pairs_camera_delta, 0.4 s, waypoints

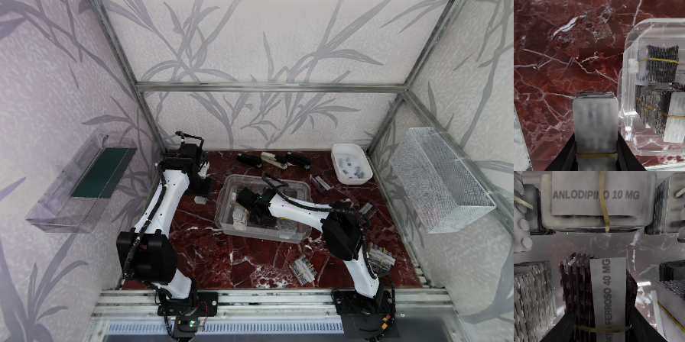R 28 204 916, 3 37 93, 99 13 -9, 45. L -207 81 830, 3 37 93, 99 11 -8, 36. Camera 883, 1 -63 -77

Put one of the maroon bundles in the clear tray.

R: position x=+0 y=+13 z=+11 rotation rx=-0.9 ry=-0.3 rz=-1.0 grip=-45 | L: position x=+0 y=+0 z=+0 grip=-14
